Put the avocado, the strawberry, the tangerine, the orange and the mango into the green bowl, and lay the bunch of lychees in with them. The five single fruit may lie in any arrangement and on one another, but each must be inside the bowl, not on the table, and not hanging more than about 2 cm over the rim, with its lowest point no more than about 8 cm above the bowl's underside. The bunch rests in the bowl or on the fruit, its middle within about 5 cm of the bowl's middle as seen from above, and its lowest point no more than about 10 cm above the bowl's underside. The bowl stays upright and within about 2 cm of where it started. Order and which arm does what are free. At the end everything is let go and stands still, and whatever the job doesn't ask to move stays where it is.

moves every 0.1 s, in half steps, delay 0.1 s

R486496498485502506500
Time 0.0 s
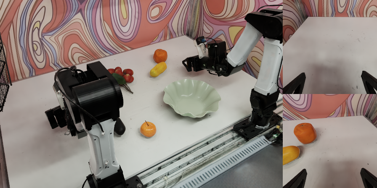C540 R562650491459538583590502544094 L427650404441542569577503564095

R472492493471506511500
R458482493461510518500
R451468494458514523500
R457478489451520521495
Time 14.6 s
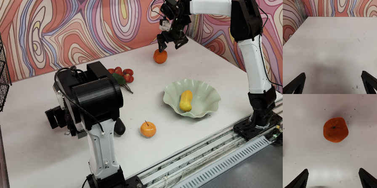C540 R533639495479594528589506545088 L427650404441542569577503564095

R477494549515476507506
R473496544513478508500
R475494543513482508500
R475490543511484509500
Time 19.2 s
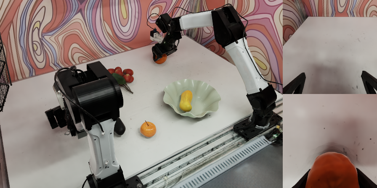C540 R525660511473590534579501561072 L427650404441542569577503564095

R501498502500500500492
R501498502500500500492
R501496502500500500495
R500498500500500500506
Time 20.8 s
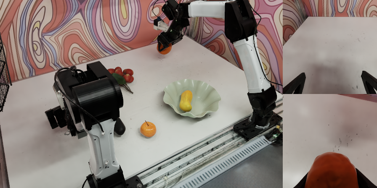C540 R531642504470590531572500570069 L427650404441542569577503564095

R536436390497468500500
R527442398501468502500
R516458424501476504500
R515470419500476503500
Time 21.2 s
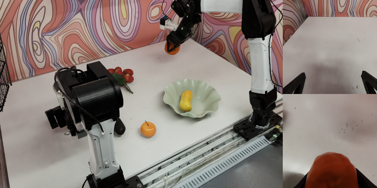C540 R538634491468591526562500578069 L427650404441542569577503564095

R514476411501474504500
R517478398501472504500
R508472420505476506500
R506468426506476508500
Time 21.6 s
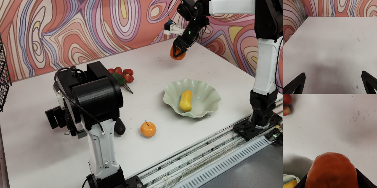C540 R543634478467592520554501584069 L427650404441542569577503564095

R511476423505476506500
R516484407502472506500
R511482423502476506500
R509480424503476508500
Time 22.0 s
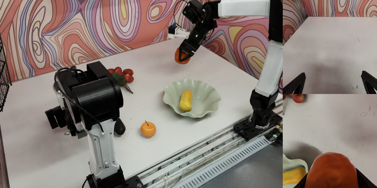C540 R547633467465592517545500589069 L427650404441542569577503564095

R514484418502476506500
R522490402499474506500
R515486419499478506500
R515488419499478506500
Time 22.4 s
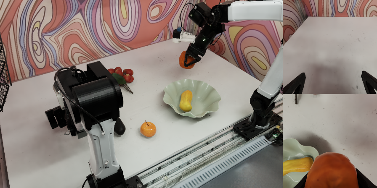C540 R550632456462591515535500594069 L427650404441542569577503564095

R518496413498476504500
R526502397497472502500
R520498416497478502500
R521506417498478504500
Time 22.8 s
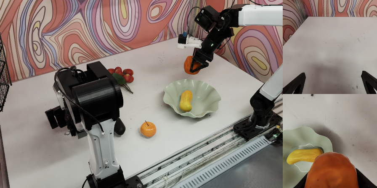C540 R553631445459591512525499597069 L427650404441542569577503564095

R523518416497478502500
R528528403496474501500
R517516425498478504500
R516530437498480504500
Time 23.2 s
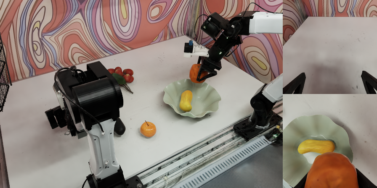C540 R557634434458590508515499599069 L427650404441542569577503564095

R514546445497482502500
R513554446497482502500
R502548462499486506500
R493538478500492510500
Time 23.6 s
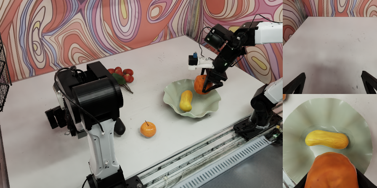C540 R561642426460591503508500600069 L427650404441542569577503564095

R488532487500494510500
R487524489501496509500
R487510492501496509500
R487510492500496507500
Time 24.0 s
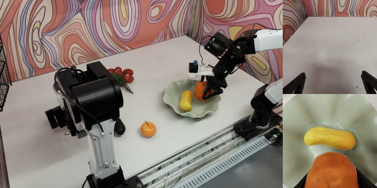C540 R561648424459591502506500600069 L427650404441542569577503564095

R490512493499496506500
R493516490498496504500
R495520489
R495520489
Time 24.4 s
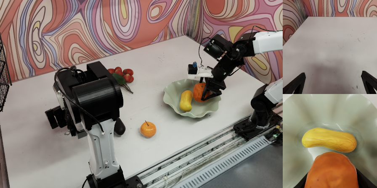C540 R561650425458591503506499600069 L427650404441542569577503564095

R493516490498496504500
R493510490498496504526
R493504490499496506526
R495502489498496504516
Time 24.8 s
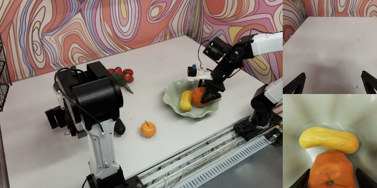C540 R560652425458591503506499600086 L427650404441542569577503564095

R496502488
R497500490
R497500492
R499500496
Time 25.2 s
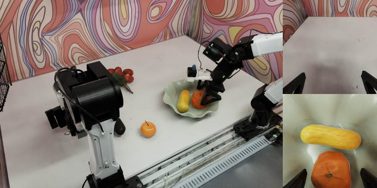C540 R560652424457590502505500600094 L427650404441542569577503564095

hold
hold
hold
hold
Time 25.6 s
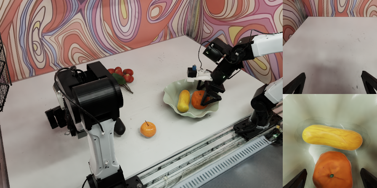C540 R560652423456590501504501600094 L427650404441542569577503564095

R517458500 L515472497496506488500
R533414498 L527446493489510475500
R543392508501508502500 L549440489488512469500
R546394519502516503500 L563458488485512466500
R552424514498520497500 L580512474474512462500
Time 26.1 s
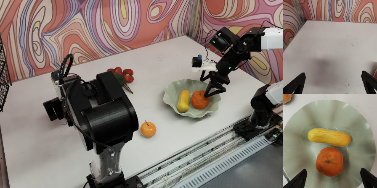C540 R562640425452587506506497600094 L429638404445544571578498562095

R553450528494522495500 L591542468468512459494
R547460550496526498500 L589530469470510462494
R542464568500528500500 L584510473475508466500
R534472574502526503500 L584504473476506468500
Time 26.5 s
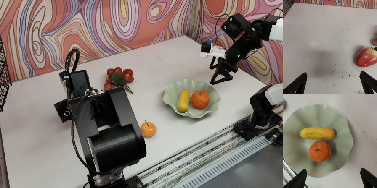C540 R570631432452587514522497598094 L442641401458561567581492557090

R528476579504524505500 L585506470476504471500
R527480584505526506500 L585510467474504472500
R513480562508516507500 L559508472479500478500
R509476570511516509500 L555504470479496481494
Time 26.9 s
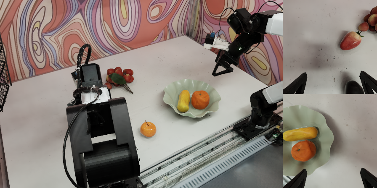C540 R576631444455587520537498593094 L456642398472573562583487553090

R511476579513520508500 L562502470477496482494
R518476599513526508500 L578498471474498482500
R512476578512520506500 L553498474481496487500
R512476581513522508500 L549502469477492489500
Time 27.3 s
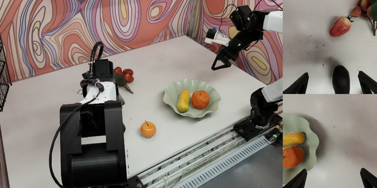C540 R578630454456586527546497589094 L467642396480580556584484552084

R514474587513526508500 L553510464473492490500
R521476603514534509500 L571506465467494489500
R516476583513526508500 L548502470475494493500
R518476586513528508500 L518502474483490497500
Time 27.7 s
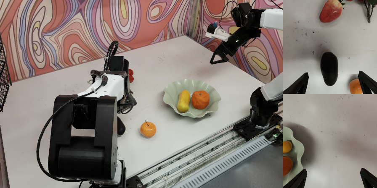C540 R580630464457583534556495583094 L478643394486587548584485552084

R523474592514530505500 L495502476488490501500
R527474604514534505500 L490500483491492501500
R525476588512530503500 L491498487494494502500
R525476578514528502500 L493496490494496502500
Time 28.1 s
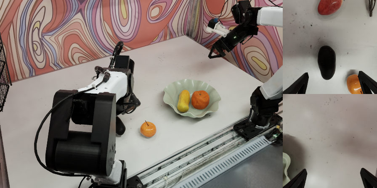C540 R582630474458581541565495576094 L479644392487589544582485555084

R525476571514526502500 L494496492
R525478568513524501500 L495496496
R523478565513522501500 L498500497
R523478558512520499500
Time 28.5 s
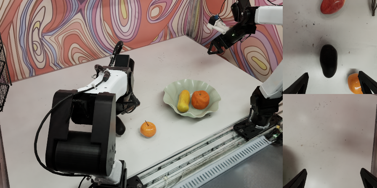C540 R584629481461580546571494570094 L479643391485590542582487556084

R522476553510520500500
R521478549510518500500
R520478547510518500500
R520480545510516500500
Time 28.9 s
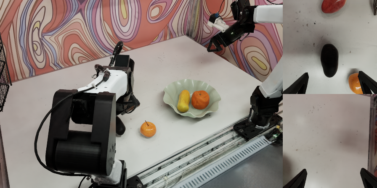C540 R585629486463579549574494567094 L479643390485590541581488557084

R521480546509516499500
R520478540509516499500
R518478534509514499500
R516480528509512499500
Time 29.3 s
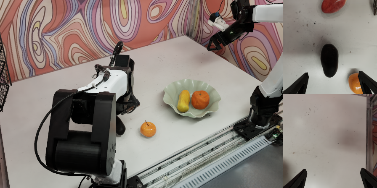C540 R585629488464578551576493564094 L479643390485590541581488557084

R514480527509510499500
R514480527509510499500
R513482525506510498500
R514484522506508498500
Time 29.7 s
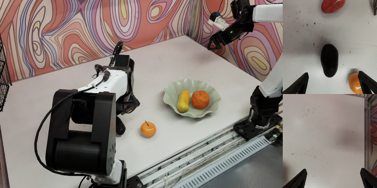C540 R586628489465577553577492563094 L479643390485590541581488557084

R509488516504506499500
R505498506
hold
hold
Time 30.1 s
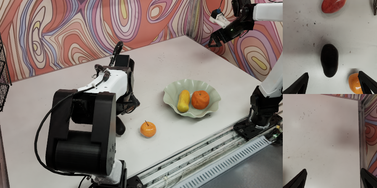C540 R587626492467576556579490560094 L479643390485590541581488557084

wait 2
L493528508501500502495
L489550513501500502495
L487568512
L491562504
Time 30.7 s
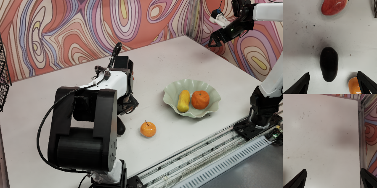C540 R587627492467576556580490560094 L478647392484590542581487558080

L494548509
L498538511
L499542508
L501540502
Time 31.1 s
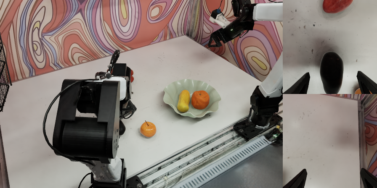C540 R587627492467576556580490560094 L476653394483589542580488558080

L502536499
L503532498
L502532496
L502534493496504498500
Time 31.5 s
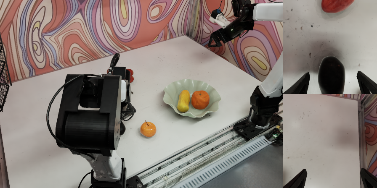C540 R587627492467576556580490560094 L475656396483589543580488558080

L502532493496504498500
L503528490496506498495
L505522489496506498495
L505518486496504498492
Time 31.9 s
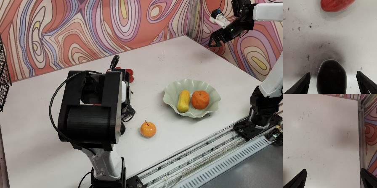C540 R587627492467576556580490560094 L475659397483589543580488558077

L507518485496504498492
L505518484495504496492
L505520484493504498492
L505516486494504499492
